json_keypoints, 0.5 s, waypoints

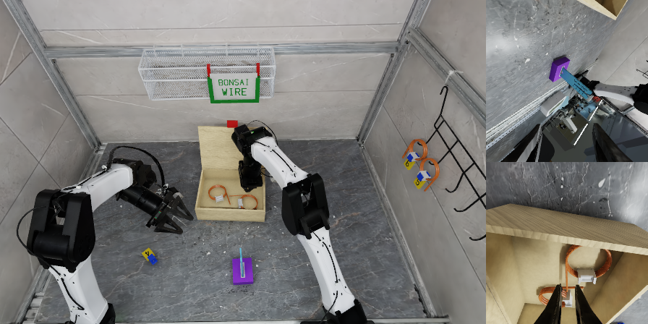R 442 -75 85, 2 10 -99, -99 -13 -3, 17. L 270 117 149, -31 -80 -52, 32 -60 73, 55. Camera -129 -58 885, 65 0 -76, -1 -100 -1
{"right": {"points": [439.3, -87.1, 204.6, 459.9, -72.9, 85.8, 423.6, -77.5, 84.6]}, "left": {"points": [307.5, 212.6, 211.4, 282.0, 94.3, 177.0, 257.7, 139.5, 121.9]}}

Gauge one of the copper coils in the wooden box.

{"right": {"points": [444.8, -81.9, 162.8, 462.5, -70.3, 43.3, 426.6, -74.9, 43.0]}, "left": {"points": [307.7, 212.6, 211.3, 282.5, 94.0, 177.2, 257.9, 139.8, 121.5]}}
